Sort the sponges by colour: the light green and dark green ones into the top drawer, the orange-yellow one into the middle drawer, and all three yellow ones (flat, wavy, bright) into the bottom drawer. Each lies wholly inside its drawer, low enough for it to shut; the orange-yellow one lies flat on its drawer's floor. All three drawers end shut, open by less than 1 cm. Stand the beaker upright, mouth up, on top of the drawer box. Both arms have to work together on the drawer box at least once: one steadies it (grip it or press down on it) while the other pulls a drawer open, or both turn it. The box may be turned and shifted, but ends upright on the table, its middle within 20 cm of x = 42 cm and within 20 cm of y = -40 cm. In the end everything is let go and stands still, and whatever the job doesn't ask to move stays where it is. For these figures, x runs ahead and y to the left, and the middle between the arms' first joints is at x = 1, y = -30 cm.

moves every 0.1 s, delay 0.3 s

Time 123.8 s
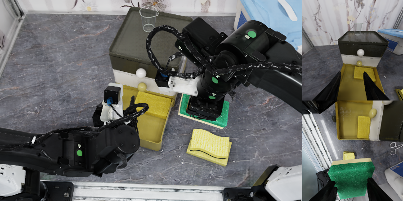C559 R525639329486598515528489595057 L481648343513518598599504486052

R503483498502497506500 L529506508495515497500
R503485498502498506500 L529506506495515497500
R503485498502498506500 L528505506495515496500
R503485498502499506500 L528505506495514496500
R503484498503499506500 L527505507495514496500
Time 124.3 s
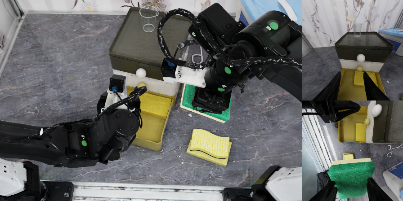C559 R526633330477596517527490596057 L482647349513518597599505485052

R503487498503499505500 L527505504495514496500
R503489498502499504500 L526506501495514496500
R503492498502499503500 L527506498495514497500
R502493499502499503500 L526507498495514497500
R502493499502499502500 L526507498495514497500
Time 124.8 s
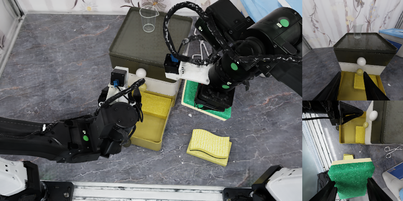C559 R526630330473595518527490596057 L483647353514518597599505485052

R502493499502499502500 L525508498495514497500
R502494499 L523507498495513497500
R502495499 L520505497496511497500
R501498499 L517503497497509497500
L513503497497508498500
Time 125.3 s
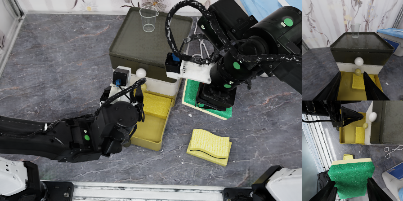C559 R526629330472594518526489596057 L485647353517519597598504482052

L509503497498506499500
L506502498499504499500
L502501499
hold
L499501499
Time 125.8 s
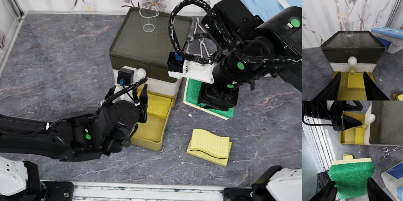C559 R527628330471594519526488596057 L489648352525521594597502474052

L498502500
L498502500
L498502500
L498502500
L497502500
L498502500
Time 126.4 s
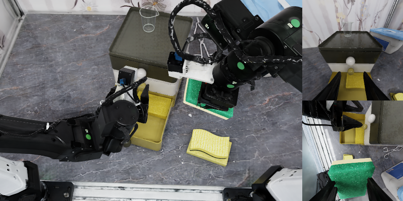C559 R527628330471594519526488596057 L490648352527521594596500472052

L498502500
L502504514
L507505528
L509504527
L513498526500503498500
L514493525501504495500
L511493521502504495495
L509495514501504496495
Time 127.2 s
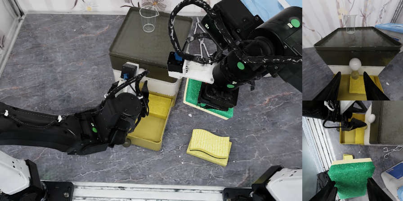C559 R527628330471594519526488596057 L489653358522524595597505476052

L510492504502504496491
L509491502502504496491
L507492501501503497491
L506494501501502498491
L505494502501501498491
